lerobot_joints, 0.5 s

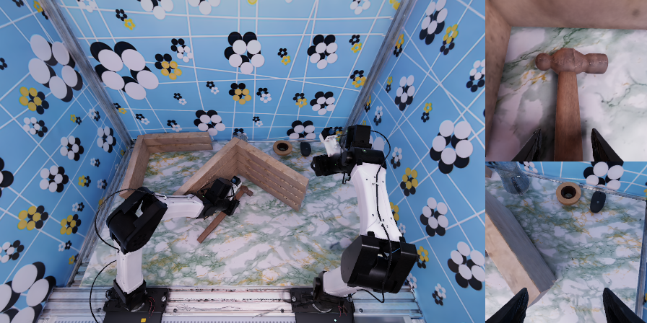R joints -11 85 86 -55 -17 -21, 382 -331 261, 60 17 -78, 26 -96 -1, 71. L joints -41 113 61 2 -3 -4, 366 0 24, 51 -37 -78, -59 -81 0, 49. Camera -118 -59 882, 64 1 -77, 1 -100 -1
{"right_j1.pos": -11.0, "right_j2.pos": 84.9, "right_j3.pos": 85.6, "right_j4.pos": -55.2, "right_j5.pos": -17.0, "right_j6.pos": -21.3, "right_grip.pos": 76, "left_j1.pos": -40.9, "left_j2.pos": 113.0, "left_j3.pos": 61.0, "left_j4.pos": 2.3, "left_j5.pos": -3.2, "left_j6.pos": -3.8, "left_grip.pos": 53}

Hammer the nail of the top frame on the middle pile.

{"right_j1.pos": -11.0, "right_j2.pos": 84.9, "right_j3.pos": 85.6, "right_j4.pos": -55.2, "right_j5.pos": -17.0, "right_j6.pos": -21.3, "right_grip.pos": 78, "left_j1.pos": -41.4, "left_j2.pos": 105.5, "left_j3.pos": 59.9, "left_j4.pos": -6.6, "left_j5.pos": -2.7, "left_j6.pos": -3.1, "left_grip.pos": 54}
